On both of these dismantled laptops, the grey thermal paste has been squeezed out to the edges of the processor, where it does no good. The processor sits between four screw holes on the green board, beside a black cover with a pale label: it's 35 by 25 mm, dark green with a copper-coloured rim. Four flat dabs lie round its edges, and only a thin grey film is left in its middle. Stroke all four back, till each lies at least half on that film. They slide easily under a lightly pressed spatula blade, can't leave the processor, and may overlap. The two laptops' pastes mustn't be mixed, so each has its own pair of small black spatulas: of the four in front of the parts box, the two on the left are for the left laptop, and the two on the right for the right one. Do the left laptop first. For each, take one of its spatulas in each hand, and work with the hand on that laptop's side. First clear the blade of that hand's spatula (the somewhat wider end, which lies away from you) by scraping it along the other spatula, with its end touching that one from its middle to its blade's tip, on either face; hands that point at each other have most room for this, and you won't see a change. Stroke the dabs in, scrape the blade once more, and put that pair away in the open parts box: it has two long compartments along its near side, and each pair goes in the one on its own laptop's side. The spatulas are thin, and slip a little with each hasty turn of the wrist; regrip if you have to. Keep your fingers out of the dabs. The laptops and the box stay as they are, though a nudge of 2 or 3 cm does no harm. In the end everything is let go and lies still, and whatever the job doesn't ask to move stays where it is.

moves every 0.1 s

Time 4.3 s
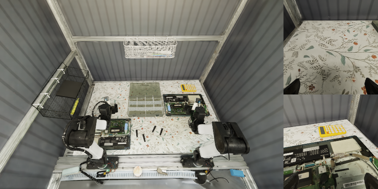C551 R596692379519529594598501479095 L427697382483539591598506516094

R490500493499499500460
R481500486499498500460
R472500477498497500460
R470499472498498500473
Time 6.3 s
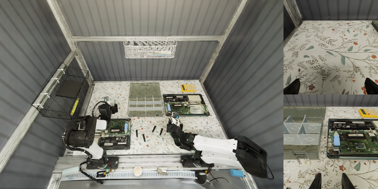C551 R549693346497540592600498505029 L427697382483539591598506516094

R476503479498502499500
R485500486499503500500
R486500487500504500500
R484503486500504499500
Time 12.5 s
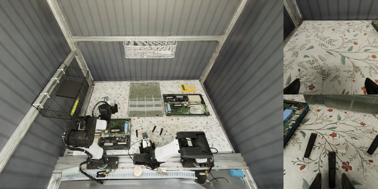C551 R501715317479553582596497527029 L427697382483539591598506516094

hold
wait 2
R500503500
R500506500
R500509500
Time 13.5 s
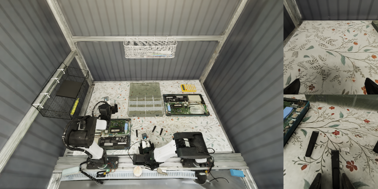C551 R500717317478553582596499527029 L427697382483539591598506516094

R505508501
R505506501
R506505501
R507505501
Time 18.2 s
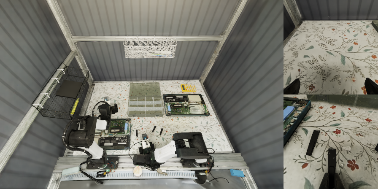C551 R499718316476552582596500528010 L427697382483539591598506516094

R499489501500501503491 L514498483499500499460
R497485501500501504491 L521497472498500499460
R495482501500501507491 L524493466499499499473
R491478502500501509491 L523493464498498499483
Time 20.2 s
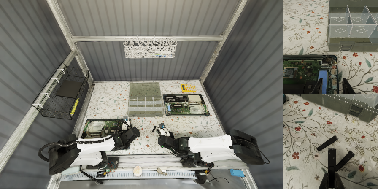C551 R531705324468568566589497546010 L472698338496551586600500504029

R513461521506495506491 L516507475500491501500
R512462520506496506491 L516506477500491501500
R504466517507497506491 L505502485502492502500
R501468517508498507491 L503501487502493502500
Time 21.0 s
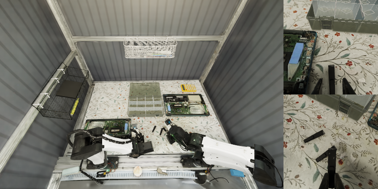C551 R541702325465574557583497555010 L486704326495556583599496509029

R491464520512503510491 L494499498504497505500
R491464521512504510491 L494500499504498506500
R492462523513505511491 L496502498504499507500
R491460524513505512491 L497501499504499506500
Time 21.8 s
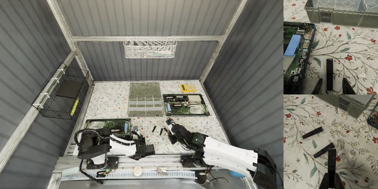C551 R543702325464576554582497558010 L488709325493557582599496511029

R490461524513506511491 L494498502504500505500
R488461524514506511491 L493496502504500505500
R487460525515506512491 L492496502504500506500
R487459525515506512491 L491496502504500507500
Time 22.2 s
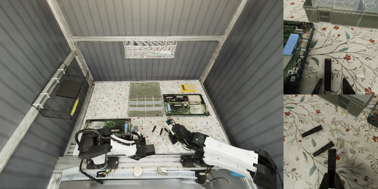C551 R544702325464577553581497558010 L488709325494556582599494511029

R487459525515506512491 L491496502504500507500
R487460525514506512491 L491496501504500507500
R489465523513506511491 L492497501503500506500
R492475517510505509491 L494498501502500504500
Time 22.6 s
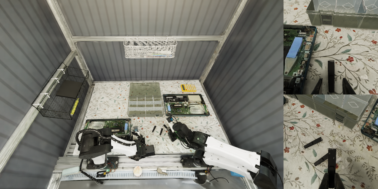C551 R542696329462570560583498555010 L487708325492554584599498511029

R494485511507503506491 L497499501
R495490507504502504491
R496495504502501503491
R497498501
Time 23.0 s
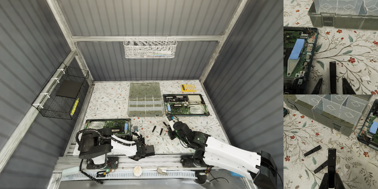C551 R541693331461565565585498553010 L486708325491553584599500511029

hold
hold
R500502499
R500501498
hold
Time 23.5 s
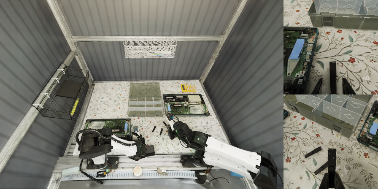C551 R541692332460565565585499553010 L486708325491553584599500511029

hold
R500502499
R500502499
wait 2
L501505500
L501510501499499500500
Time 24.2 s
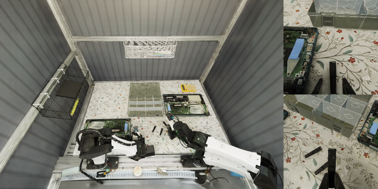C551 R540692332460565565585499553010 L486708325490553584599500511029

L501515501
L501516501499498499500
L501514501
L501512501500498497500
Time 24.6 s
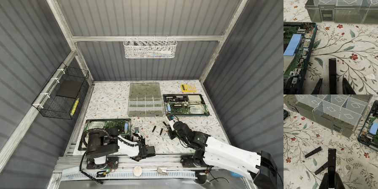C551 R540692332460565565585499553010 L487713325489553584599502512029

L500509501500498497500
L500508501
L499509501
L499510501
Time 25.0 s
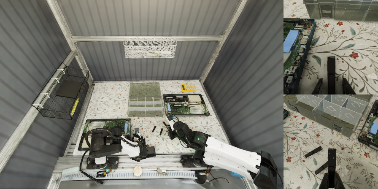C551 R540692332460565565585500553010 L487715325489553584599501512029

L498510501
L499506501
L499505500
L498505500
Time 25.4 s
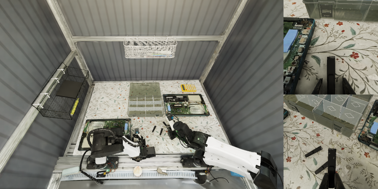C551 R540692331460565565585499553010 L487716326489551585599500512029

L498505500
L498506500
L498505499
L498505499
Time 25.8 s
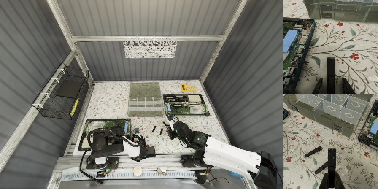C551 R540692331460565565585499553010 L487716326489551585599499513029

L498505498497500500500
L498505498
L498505498497500500500
L498505498497500501500
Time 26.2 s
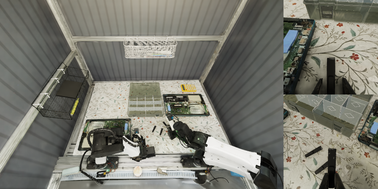C551 R540692331460565565585499553010 L487716326490550586599499513029

L498505498497500501500
L498505498497500501500
L498504498497500501493
L498503498497500501493
L499503498496500501486
L501503497496500500487
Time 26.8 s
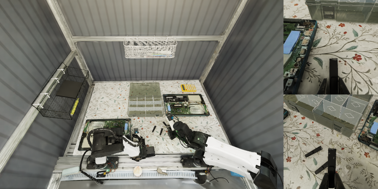C551 R540692331460565565585499553010 L486716326488550586599500513017

L502503497496501499490
L504503496497501499493
L504503496497501498493
L504503496497501498495
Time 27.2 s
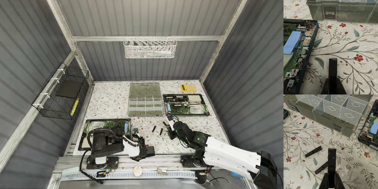C551 R540692331460565565585499553010 L486716326488550586599501514010

L504503496497501498490
L504503497497501498490
L504502497497501498490
L504502497497501498490
L503502497497501499490
L504502498497501498491
L503502498497500498491
L503502497497501498490
L504502497497501498490
L504502497497501498491
L503502498497500499490
L503502498
L503502498
R490499501501498500491 L506496498498501496491
R479499503502496501491 L509490499499501493491
R465497505503495502491 L511486499499501491491
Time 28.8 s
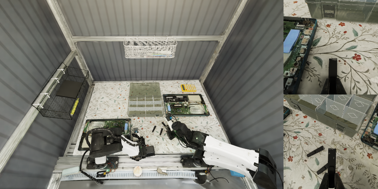C551 R537694331459567562583499556010 L487715326490553584599497514010

R456493508505495504491 L510483501501500492491
R453487510507495507491 L507481502503500493491
R457484512508497508491 L504481505505504496491
R461483512508498509491 L502480507506508498491
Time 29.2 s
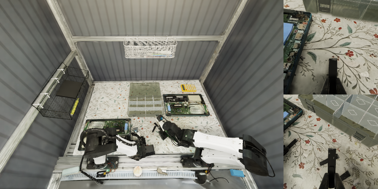C551 R524695332454566560578498562010 L489715324496559581599490512010

R465485511507498508491 L500477510508515501491
R468487510507498507491 L501474512509520502491
R473488509506498506491 L502472515510524502491
R476489508506499505491 L506469516511526501491
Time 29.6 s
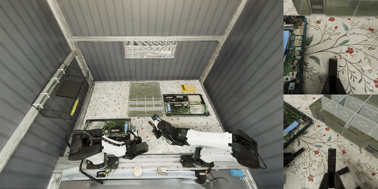C551 R515694333450563560576499565010 L485713325513561579599491491010

R482490507505499504491 L509469516511527502491
R485491506505499503491 L511468515511527502491
R488492505504499503491 L510469514511528502491
R488493504504499503491 L508470513510528501491
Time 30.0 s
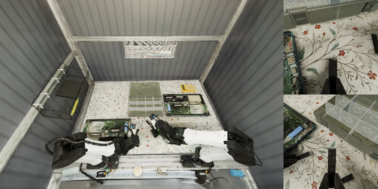C551 R511693334448561560575499566010 L485709328534560573593491464010

R490494503503500502491 L507471512510528502491
R491494503503500502491 L507472511510529502491
R493494504503500502491 L507474510510529502491
R494495504503500502491 L504477508509529503490
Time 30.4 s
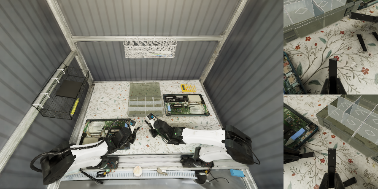C551 R509692334447560560574499567010 L485704331553558562580491441010

R496496503503500502491 L504480506509529503491
R496496503503500502491 L504480505509529501491
R497495503503500502491 L506478507511529497491
R498496502 L508474510513528493491
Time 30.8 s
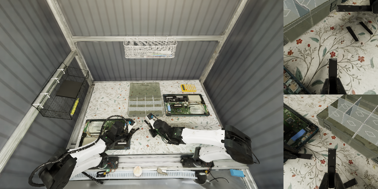C551 R508692335446559560574499567010 L483705330567559545562490422010

R498497502 L509473512515527489491
R498497502 L510470514517526486491
R499498502 L510468517520525482491
L510467519522525480491
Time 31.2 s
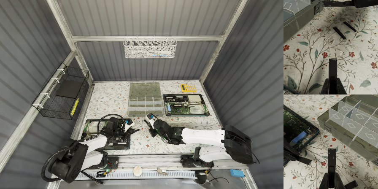C551 R508691335445558561574499567010 L483706330580552530544482412010

L509468520523524479491
R501502500 L508468520524524479491
R502503499 L508469520524521481491
R502503499 L507473518523519483491
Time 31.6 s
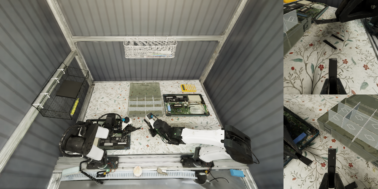C551 R507690335445557561574499567010 L485702333595529512518482403010

R502503499 L509478515520513487491
R502503499 L510483514517508492491
R502503499 L510486514515505495491
R502503499 L508488515512502497491
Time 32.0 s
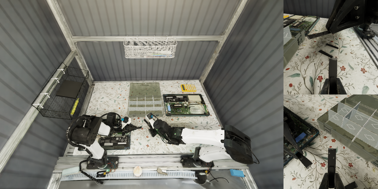C551 R508691335445557561574499567010 L487699333598518503505489401010

R501502499 L509491515510500499491
R501501500 L510492515508498500491
L509493515507497501491
L506495516507496501491
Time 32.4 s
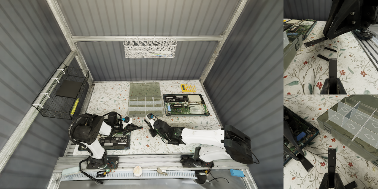C551 R508691335446557561574499567010 L489698333599516501502492400010

L503496516506495502491
L502497516506495502491
L502498515506495502491
L502498515506495502491
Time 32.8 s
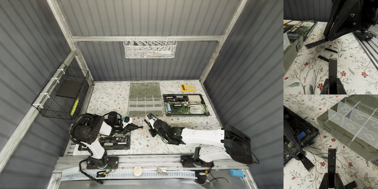C551 R508691335446557561574499567010 L489697334599515501502493400010

L502498514505495502491
L501499512504496502491
L501500509502497502491
L500500505
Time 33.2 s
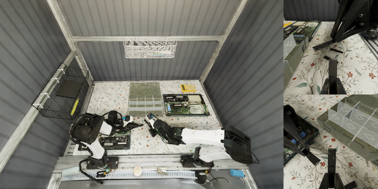C551 R508691335446557561574499567010 L490697337598517506506497400010

hold
hold
hold
L500500498
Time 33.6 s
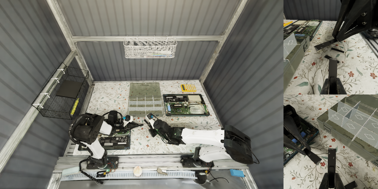C551 R508691335446557561574499567010 L490697337598518506507496400010

hold
hold
hold
hold
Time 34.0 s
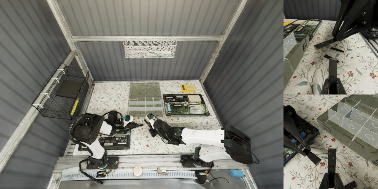C551 R508691335446557561574499567010 L490698337598518506507496400010

L503497500
L507496501
L511494503
L512492506
